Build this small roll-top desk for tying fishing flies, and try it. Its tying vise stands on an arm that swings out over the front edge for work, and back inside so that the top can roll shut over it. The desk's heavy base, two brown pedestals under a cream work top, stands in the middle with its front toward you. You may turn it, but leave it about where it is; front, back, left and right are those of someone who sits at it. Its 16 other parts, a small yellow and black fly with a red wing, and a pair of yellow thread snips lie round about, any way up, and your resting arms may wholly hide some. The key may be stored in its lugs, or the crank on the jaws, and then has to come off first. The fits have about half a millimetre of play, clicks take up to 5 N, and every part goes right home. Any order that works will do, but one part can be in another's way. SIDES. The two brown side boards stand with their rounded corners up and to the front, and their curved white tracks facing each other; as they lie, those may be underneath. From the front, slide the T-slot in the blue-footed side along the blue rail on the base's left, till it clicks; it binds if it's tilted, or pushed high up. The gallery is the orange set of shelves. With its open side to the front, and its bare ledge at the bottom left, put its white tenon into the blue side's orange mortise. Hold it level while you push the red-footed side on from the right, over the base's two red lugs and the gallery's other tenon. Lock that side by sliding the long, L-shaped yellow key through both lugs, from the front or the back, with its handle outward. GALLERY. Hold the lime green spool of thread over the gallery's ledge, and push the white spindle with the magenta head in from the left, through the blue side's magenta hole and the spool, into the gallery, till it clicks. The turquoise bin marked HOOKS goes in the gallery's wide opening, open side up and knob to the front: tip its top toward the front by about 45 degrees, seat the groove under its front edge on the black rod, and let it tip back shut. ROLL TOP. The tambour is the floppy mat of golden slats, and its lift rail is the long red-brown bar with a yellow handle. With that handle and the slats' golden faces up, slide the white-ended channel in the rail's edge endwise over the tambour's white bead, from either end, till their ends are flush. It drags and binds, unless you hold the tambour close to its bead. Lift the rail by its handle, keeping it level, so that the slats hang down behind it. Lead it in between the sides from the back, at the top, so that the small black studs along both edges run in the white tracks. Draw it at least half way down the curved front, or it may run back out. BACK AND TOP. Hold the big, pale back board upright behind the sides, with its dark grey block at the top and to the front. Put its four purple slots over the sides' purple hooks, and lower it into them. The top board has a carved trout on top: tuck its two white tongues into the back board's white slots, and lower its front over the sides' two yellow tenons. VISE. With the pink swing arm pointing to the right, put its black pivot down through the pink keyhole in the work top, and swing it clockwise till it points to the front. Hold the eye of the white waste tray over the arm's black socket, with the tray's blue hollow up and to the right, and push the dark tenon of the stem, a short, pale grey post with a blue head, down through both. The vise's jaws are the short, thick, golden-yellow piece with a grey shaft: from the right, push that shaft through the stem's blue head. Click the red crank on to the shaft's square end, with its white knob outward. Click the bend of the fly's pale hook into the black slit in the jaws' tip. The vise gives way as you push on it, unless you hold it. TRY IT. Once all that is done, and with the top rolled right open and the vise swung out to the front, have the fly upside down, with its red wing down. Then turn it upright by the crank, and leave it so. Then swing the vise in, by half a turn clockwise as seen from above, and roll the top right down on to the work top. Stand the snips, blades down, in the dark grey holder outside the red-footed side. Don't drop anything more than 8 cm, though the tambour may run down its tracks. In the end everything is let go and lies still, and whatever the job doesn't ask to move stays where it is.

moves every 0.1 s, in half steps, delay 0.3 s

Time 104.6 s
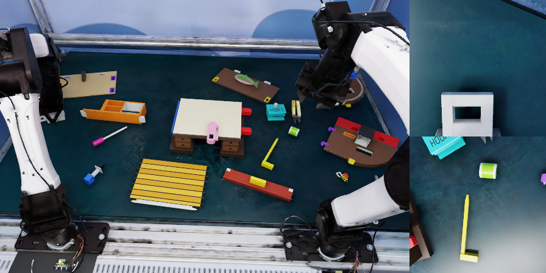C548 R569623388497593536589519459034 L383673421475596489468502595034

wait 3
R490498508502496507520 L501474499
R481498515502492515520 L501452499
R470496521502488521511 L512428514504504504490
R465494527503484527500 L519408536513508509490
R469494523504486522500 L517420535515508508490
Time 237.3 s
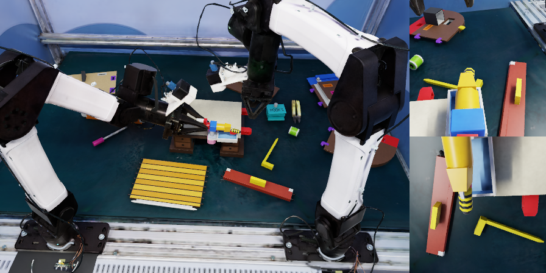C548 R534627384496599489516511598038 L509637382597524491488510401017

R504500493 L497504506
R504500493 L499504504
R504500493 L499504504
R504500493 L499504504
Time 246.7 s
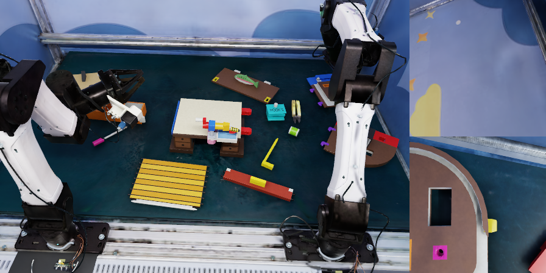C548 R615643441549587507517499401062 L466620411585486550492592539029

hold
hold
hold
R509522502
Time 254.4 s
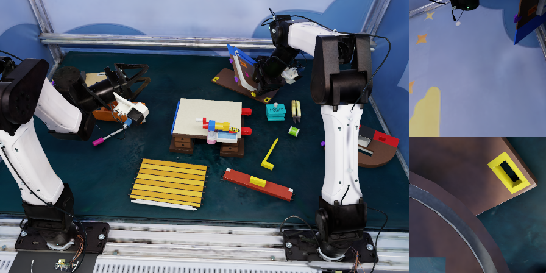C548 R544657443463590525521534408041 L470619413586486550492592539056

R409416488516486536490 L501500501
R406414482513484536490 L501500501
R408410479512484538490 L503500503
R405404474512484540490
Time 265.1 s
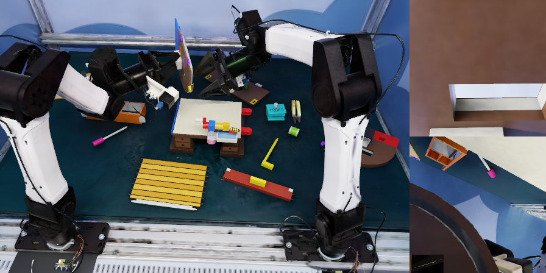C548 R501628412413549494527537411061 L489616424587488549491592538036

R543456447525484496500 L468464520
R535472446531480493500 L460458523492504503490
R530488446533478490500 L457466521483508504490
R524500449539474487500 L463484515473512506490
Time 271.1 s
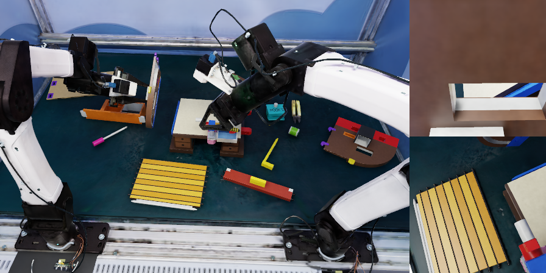C548 R506622372435574516541517589061 L470634408593534514484572432036

R509518484546468482500 L493496466467500495490
R511518485546468482500 L494492465468500493490
R512516487547468481500 L495488466468500493490
R512514487547468481500 L497484468470500492490
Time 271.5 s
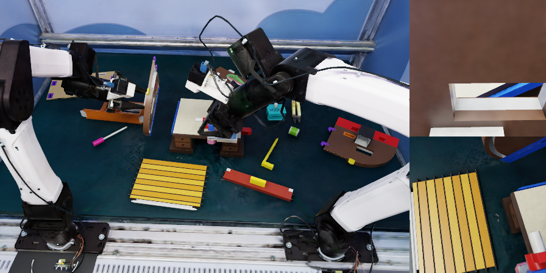C548 R505622369436574520526496596061 L468637404593536510485559421036

R512514487547468481500 L497482468470500492490
R513516485547470481500 L498482466470500489490
R514516488547470481500 L500480465470500489490
R514516488547470481500 L501482460470500489490
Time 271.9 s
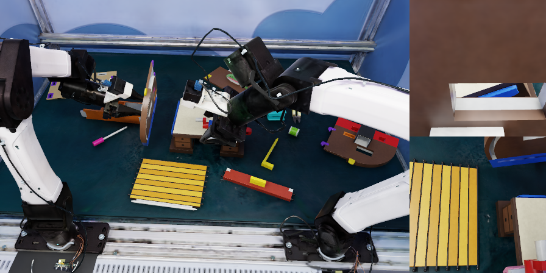C548 R505623365438574525508474596061 L467638399593536505487546412036

R514514491547470478500 L502482456467500489490
R514516491547470478500 L506488449465500488490
R514516491547470478500 L508492440463500488490
R515518492547472478500 L514502434463498488490
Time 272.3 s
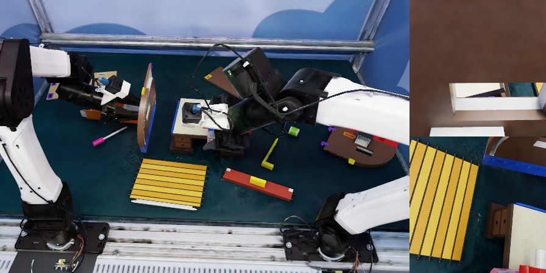C548 R505624362439573530491456589061 L467637395594534501488535407036

R514516494547472478500 L516502434464498489490
R512516495546472476500 L521504435470498489490
R511516497547472475500 L525500442475498489490
R510520498547472475500 L526500451482498490490
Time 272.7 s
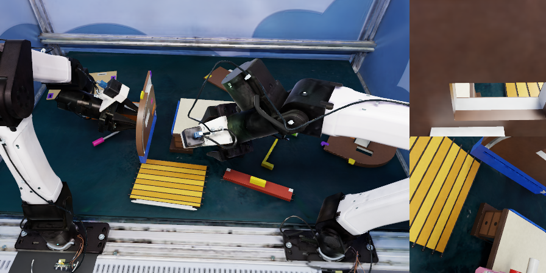C548 R505625359440572536472440575061 L468640387595531496490519402036

R510522498547472475500 L522500463488498492490
R509522502547474475500 L517498475495498493490
R506522505547474475500 L516496482498498493490
R503524508550474475500 L513494485500500494490
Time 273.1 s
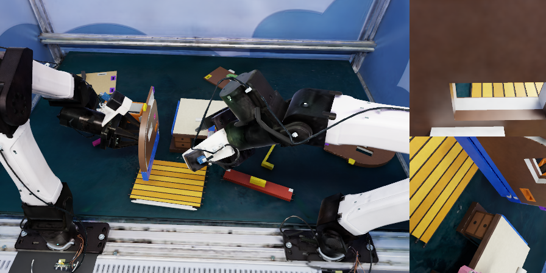C548 R505627357441570541454430555061 L470644378596528493492505400036

R501526511548474473500 L512492489501500493490
R492532517548474473500 L511490491501500493490
R483538525548474473500 L511490488501500493490
R476548532544478475500 L511488488503502494490
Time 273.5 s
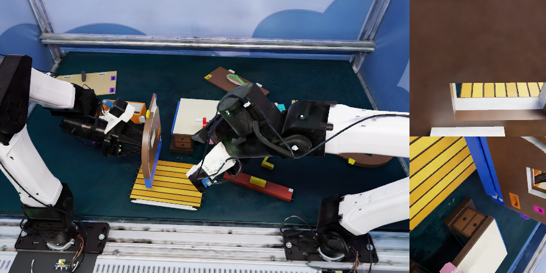C548 R504630356443567547438427528061 L472647375596527494493502400036

R475546534537482480500 L509486490503502494490
R479534532529486486500 L508486491503502494490
R483524531521492492500 L512486495503502494490
R489522527515496495500 L517484499503502494490
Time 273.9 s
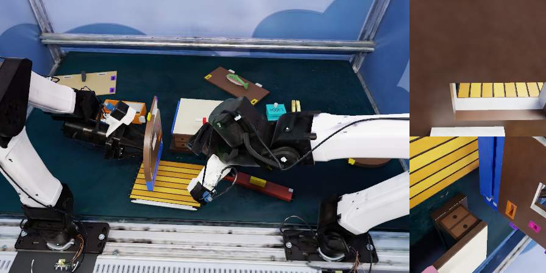C548 R501635359444565552428431507061 L473648374596527495494502400036

R494524527512500495500 L517482502503504494490
R500526521510500495500 L516482503503502494490
R502526521507502495500 L516482506503502494490
R504526520505502494500 L517482508504502496490
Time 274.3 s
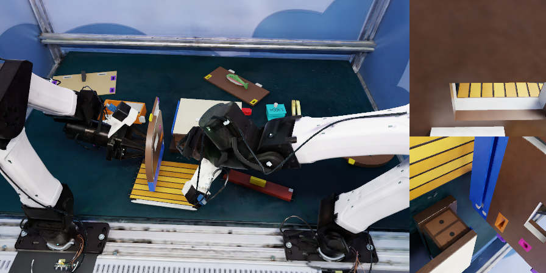C548 R496639362442561554425434496061 L474648374596527494494502400036

R504526520504502496500 L519482506504502496490
R505526518503502494500 L519482506504502496490
R508522515 L514484505504502496490
R510520509 L509484502504502496490
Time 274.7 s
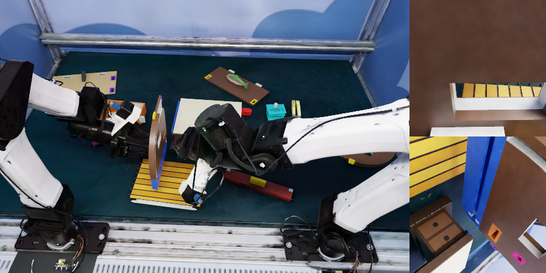C548 R494640364442560555425434493061 L476648376596526494494501400036

R512516508 L506484500504502496490
R513514506 L506486497504504496490
R513516506 L504486496506504497490
R513516506 L504486496506504497490
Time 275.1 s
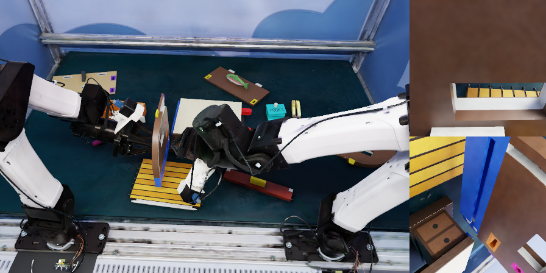C548 R493641365443560556425435493061 L477648377596526495494501400036

R512516505 L506486497506504497490
R510514501 L504486498506502497490
R506508500 L503488500506502497490
R503504500 L501492501
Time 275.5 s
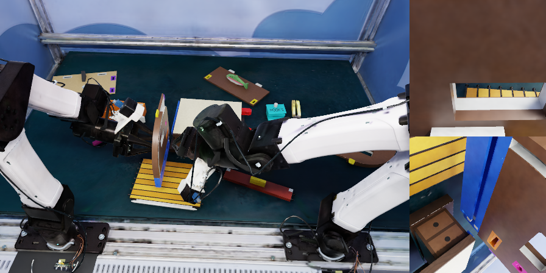C548 R494642366444561556424435493061 L477648376596526494494500400036

hold
hold
hold
L503500506
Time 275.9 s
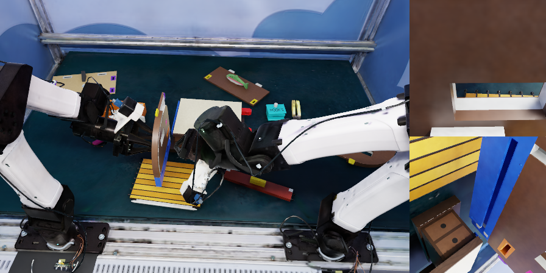C548 R495643366444561556423436493061 L478646376597525494493503400036

L505500507
L506500508
L508500510
L505500510
L503502508
L500502506
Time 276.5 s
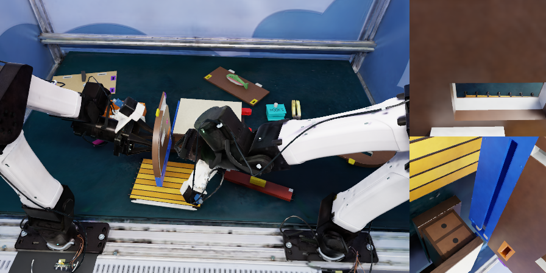C548 R495643366444561556423436494061 L478646376597524493492503400036

L500504506
L500504506
L500504506
L500504503
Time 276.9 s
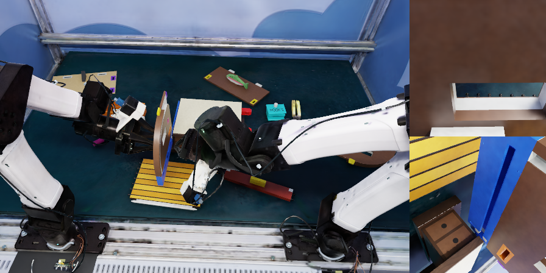C548 R495643366444561556423436494061 L479645376597524493492504400036

L500504503
L499504501
L500504500
L500504500
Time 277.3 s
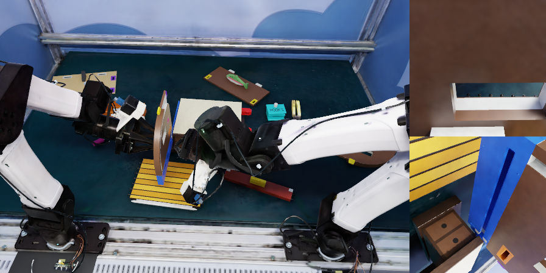C548 R495643366444561556423436494061 L479645377597524494493503400036

L500504500
L500504500
L500504500
L499504501
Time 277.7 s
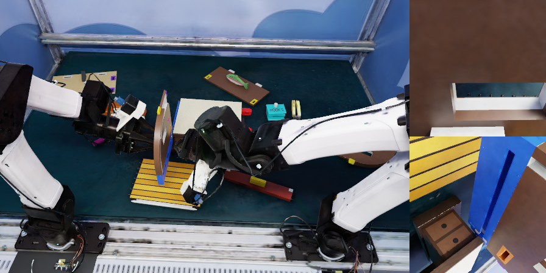C548 R495643366444561556423436494061 L479645377597524494493503400036

L499506504
L499504507
L499502510
L499500510
L499500510
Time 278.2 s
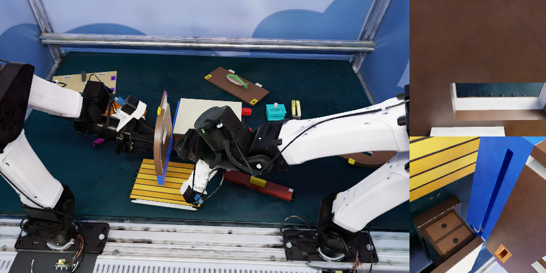C548 R495643366444561556423436494061 L479646377597524493493502400036

L499500510
L498500511
L498500511
L498500511
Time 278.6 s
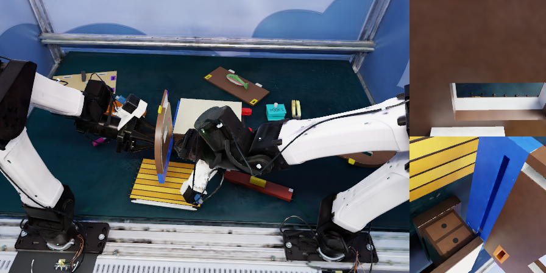C548 R495643366444561556423436494061 L479646378597524493493502400036

L499498510
L499498510
L498498509
L496500507
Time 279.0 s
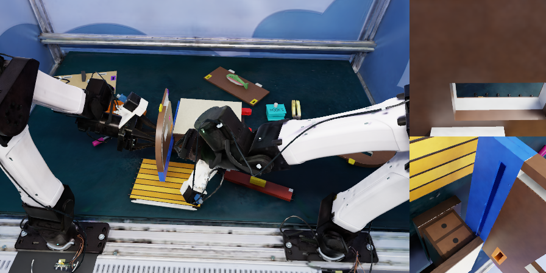C548 R495643366444561556423436494061 L480646380597524493492501400036

L496500504
L497500503
hold
hold
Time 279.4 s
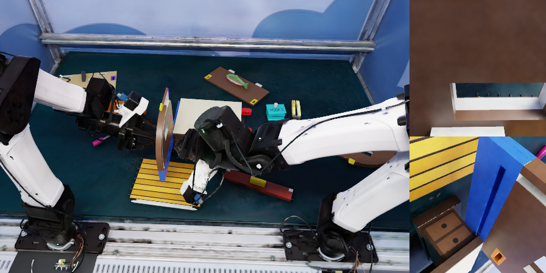C548 R495643366444561556423436494061 L480646381597524493492501400036

hold
hold
L497498503
hold
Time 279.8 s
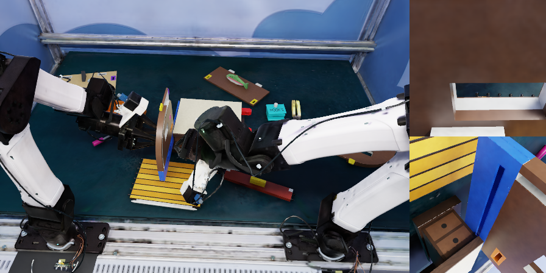C548 R495643366444561556423436494061 L480646380597524493492502400036

hold
hold
hold
L500498508
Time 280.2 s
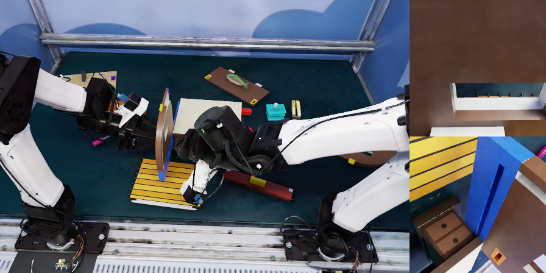C548 R495643366444561556423436494061 L480646380597525493492502400036

L501498514
L501500517
L501500520
L500500521
L500500521
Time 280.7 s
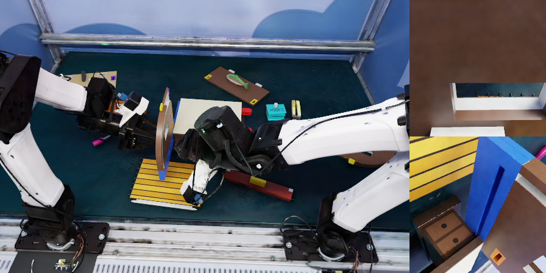C548 R495643366444561556423436494061 L480646381597525492492501400036

L501500520
L501500520
L500500518
L501500520
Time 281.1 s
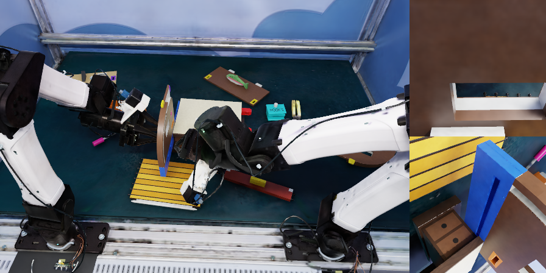C548 R495643366444561556423436494061 L480646384597525492492502400036

L499500513
L499500507
hold
hold
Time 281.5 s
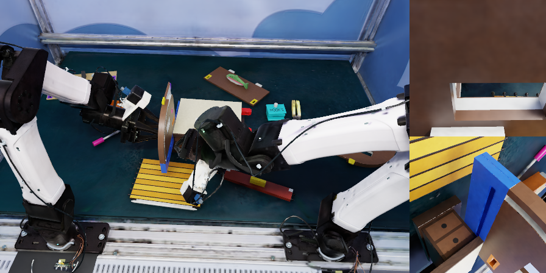C548 R495643366444561556423436494061 L480646387597525493492502400036

hold
L499500501500500500514
L499500501500500500514
L499500501499500499513
L501506496
L502508491
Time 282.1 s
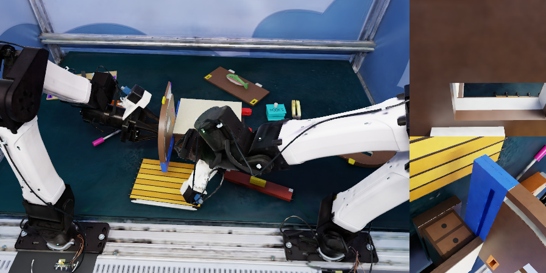C548 R495643366444561556423436494061 L480646388597525493492503400042

L501508493
L501508493
L501506493
L501506493
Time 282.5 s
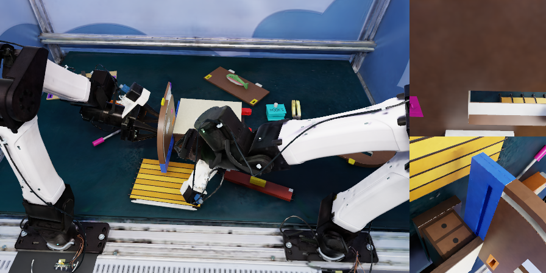C548 R495643366444561556423436494061 L480645389597524493492504400048

L501506493
L500504494
L500504494
L501504496
L500504497
hold
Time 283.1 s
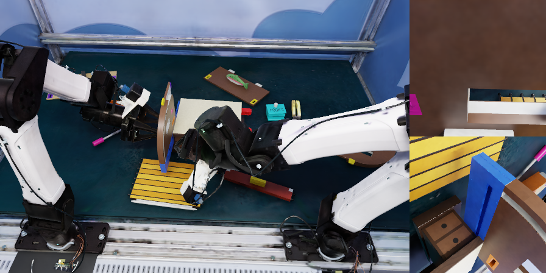C548 R495643366444561556423436494061 L480646388597524493492504400048

hold
hold
R523492483497508506460 L475494504
R545484468496516510460 L448486507
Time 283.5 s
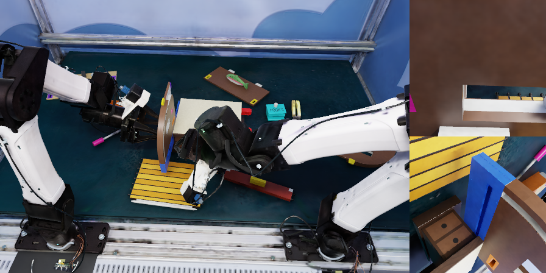C548 R495643366444561556423436494061 L480646388597524493492503400048

R544488467494524516460 L426474514503496506500
R528498472491532516477 L416462513506494508500
R518516486491530510490 L436466496503498511500
R510528492490534508500 L442466496502496521500
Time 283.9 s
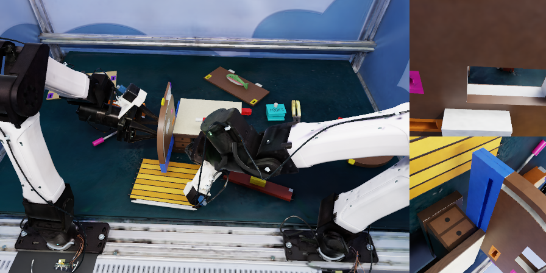C548 R498641364443558558426433495016 L476646390597524494493502400048

R504530498491536510500 L441466503501490528500
R499526499493532510500 L444468509504488528500
R492518500492534517500 L438454514507482534500
R486514501493538523500 L434448516506476538500
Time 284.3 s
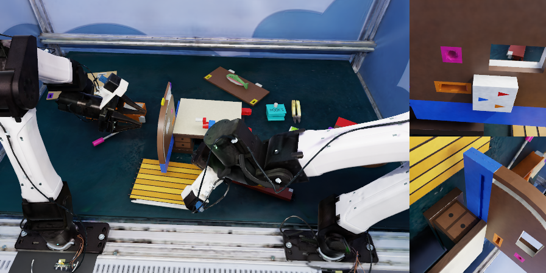C548 R499640360446556562432427506000 L465641393596529500498505400048

R480516498491542525500 L426444516505468542500
R474514498491544527500 L421442515505464542500
R470502500493546532500 L421444510502460542500
R469496502495546536500 L421448504501458541500
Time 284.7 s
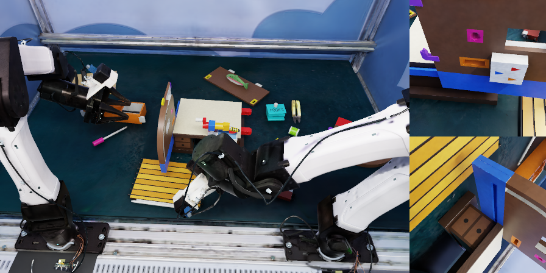C548 R498646359453557568437425520000 L454634397589544513509512401048

R470496500495546536500 L421448498499456540500
R474500498493546534500 L419446494501454538500
R474502498495548533500 L420442490502452537500
R476508497494548530500 L420442484503450535500
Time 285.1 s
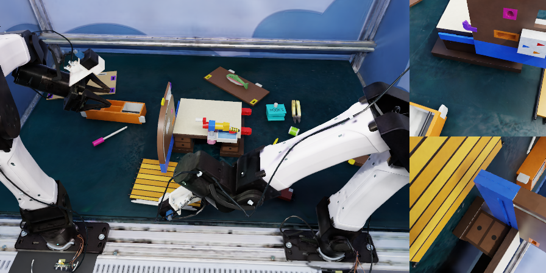C548 R494649358460555573449420532000 L444627398577557529523518404048

R476514500496544526500 L422440478503450532500
R477518501495542523500 L424440474504448531500
R487510502498532517500 L444456482503462524500
R485512505501528514500 L448458480504464522500
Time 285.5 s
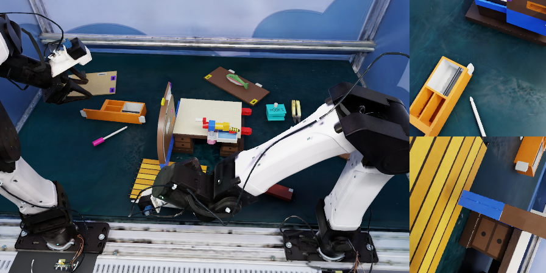C548 R489650357467553578469416544000 L433620397559567545540525412048

R481512507501526511500 L451460480504466520500
R479512508502522510500 L452460481505468518500
R478512510502518507500 L462462485507474517500
R482512511503514503500 L473468489506480514500
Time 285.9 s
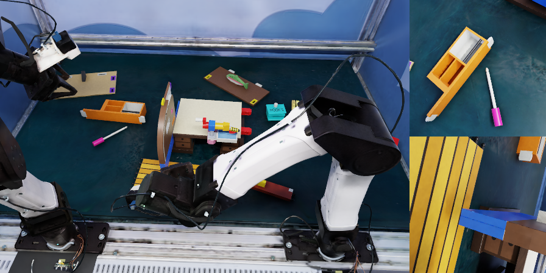C548 R485653358474553581485415551000 L425614393542572555554529421048

R479510511504512501500 L475474491505484512500
R481510509504510501500 L476474494506486511500
R485508511504510501500 L477472495506486511500
R486508512506510500500 L480472495509488511500
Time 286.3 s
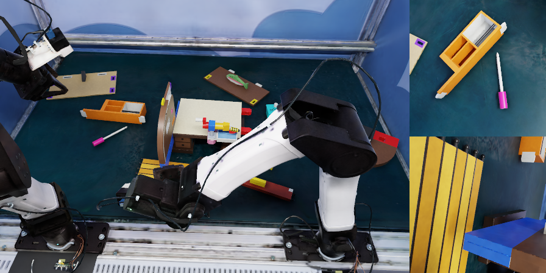C548 R481655359476553581491415552000 L422612391535574558558532425048

R487508515506510500500 L483470495509488511500
R487508515504510498500 L481470497509488511500
R491506513504510498500 L481472497508488510500
R496504510504508498500 L483474498508490510500
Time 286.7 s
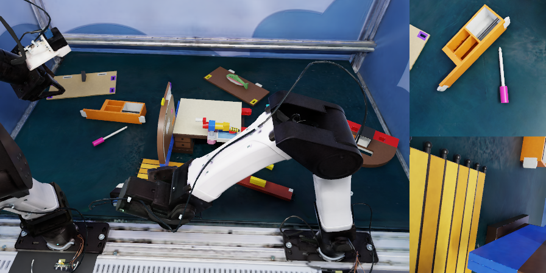C548 R477657359477553582493415553000 L420611390531574559560532427048

R500504508506508497500 L484474499508492510500
R503504508506506497500 L486474501508492510500
R503504508506506497500 L486474501509492508500
R505504507506506497500 L486476501509492508500
